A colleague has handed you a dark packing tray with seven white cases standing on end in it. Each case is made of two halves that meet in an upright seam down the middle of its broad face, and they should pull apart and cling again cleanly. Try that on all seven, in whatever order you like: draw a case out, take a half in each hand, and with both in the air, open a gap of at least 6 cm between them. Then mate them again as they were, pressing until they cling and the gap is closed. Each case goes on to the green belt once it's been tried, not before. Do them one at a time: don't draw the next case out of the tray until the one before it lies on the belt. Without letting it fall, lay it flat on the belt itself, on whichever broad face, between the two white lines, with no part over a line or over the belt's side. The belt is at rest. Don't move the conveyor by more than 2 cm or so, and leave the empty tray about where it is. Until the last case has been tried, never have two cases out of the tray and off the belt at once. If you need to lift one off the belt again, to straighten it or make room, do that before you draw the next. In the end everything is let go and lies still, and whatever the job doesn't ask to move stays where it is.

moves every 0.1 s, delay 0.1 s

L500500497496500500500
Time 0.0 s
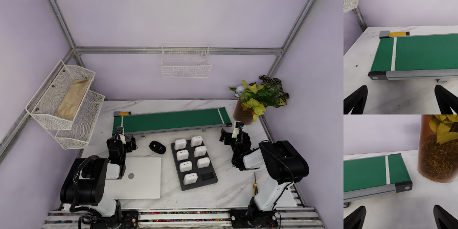C551 R587705391503530595600504495094 L436703377486537592599509511093

L500500493492500500500
L506478494492503501500
L512455497493507501500
L532448495488517505500
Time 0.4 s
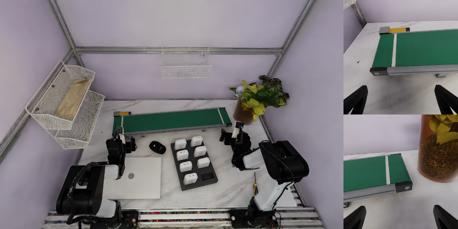C551 R587705391503530595600504495094 L436697376487541590599509510093

L549458488479527509500
L563488480468535514460
L566511473462538517460
L566524468460539520472
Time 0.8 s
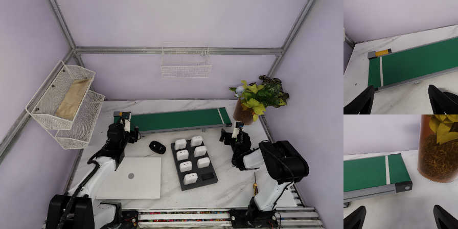C551 R587705391503530595600504495094 L451678377506548587597517485064

L564526467461540521492
L562521468463541520500
L560515468465541520500
L559511468466541519500
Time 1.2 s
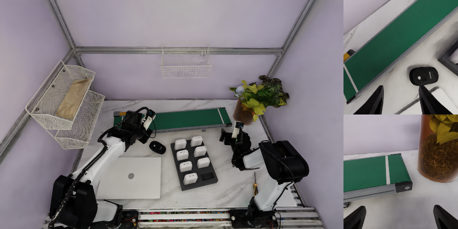C551 R587705391503530595600504495094 L476681372525580555575520437047

L558510466467541519500
L553512468469538518500
L548513468470536518500
L538519476477529514500
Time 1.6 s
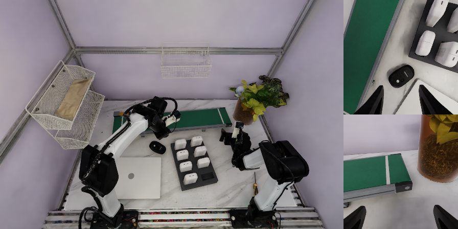C551 R587705391503530595600504495094 L495682370526593526545512412047

L531523484484523510500
L514524485489514506500
L506520489493508503500
L501511491496504502500
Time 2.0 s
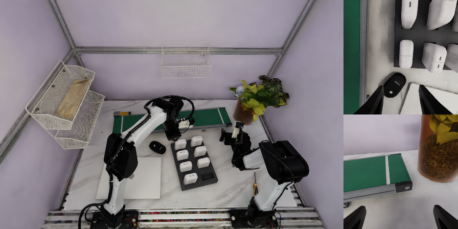C551 R587705391503530595600504495094 L506689367521598507524502403047

L500508492496503501500
L501505493497502501500
L501505494497502500500
L501505494497502500500
L501505494497502500500
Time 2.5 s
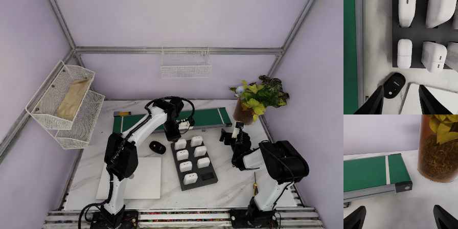C551 R587705391503530595600504495094 L506689367520598507523502403047

L501504494497502501500
L501503495
L500503496
L499503497
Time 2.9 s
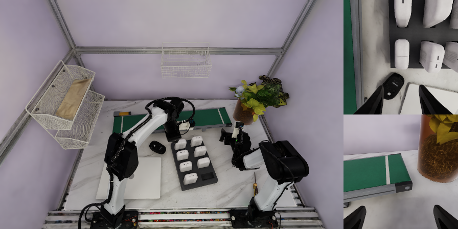C551 R587705391503530595600504495094 L506690366520598505522500402047

L499501499
hold
hold
hold
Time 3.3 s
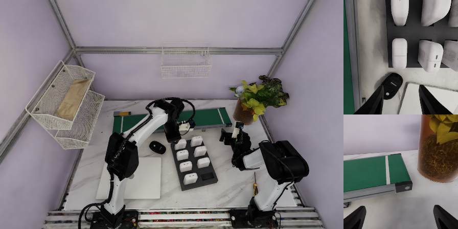C551 R587705391503530595600504495094 L506691365519598503521499402047

L500499502
L501498502
L501498502
L505503506502500498500
L508508509504500497500
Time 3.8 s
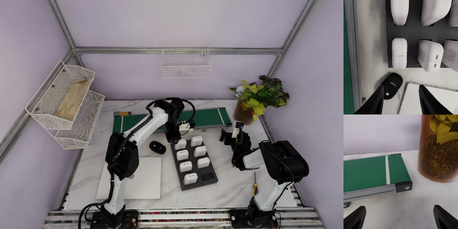C551 R587705391503530595600504495094 L506691365519598503521499402047

L513522511504501497500
L515536511503501497500
L514543507
L512543505501501499500
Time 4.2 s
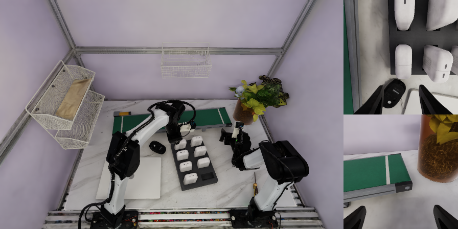C551 R587705391503530595600504495094 L509699367521598505521500402047

L510534503
L509526503501500499500
L506519502
L504515501
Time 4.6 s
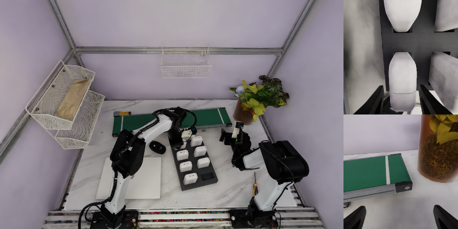C551 R587705391503530595600504495094 L511708368521598504519500402047

L502510499500499500500
L501507498
R499501495497501499467 L501505498
R499501490494502499467 L501505499
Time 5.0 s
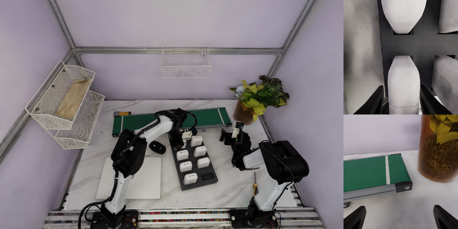C551 R587705390504530595600504495086 L511710368521598504519500402047

R492485481494501499482 L500505499500499500465
R485467475496501499500 L500504499500498501465
R471447469502492496500 L500504498499498501482
R462440466505485493500 L500504499500499501485
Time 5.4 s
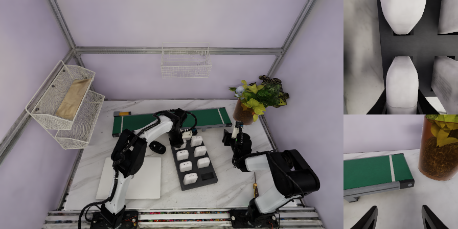C551 R582694385501530595600503498061 L511710368521598504519500402027

R458451464509475485500 L498495496498499502485
R455462466513466477500 L496487494496499503485
R458481469515461470500 L496471495497499503490
R458487472517458466500 L497456498498500502490
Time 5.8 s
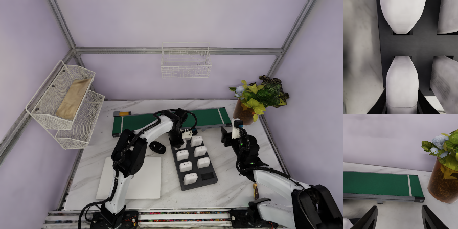C551 R572678376482518597598490519061 L511709367520598503520499402027

R459486473523458465500 L503436504508502497490
R460480473529457466500 L508423510517505493490
R459478471535457468500 L506423502530513488490
R460476470539458469500 L504418495543520484490
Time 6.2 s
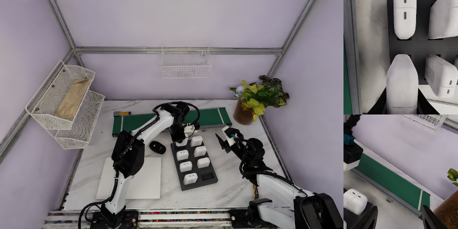C551 R563676369451513586575456549061 L513696369522597508518504402027

R461479469542459471500 L502422487552525480490
R463482468544460472500 L508427491558528477490
R465485469545462475500 L514436498561530475490
R467484471545464477500 L517439500563531474490
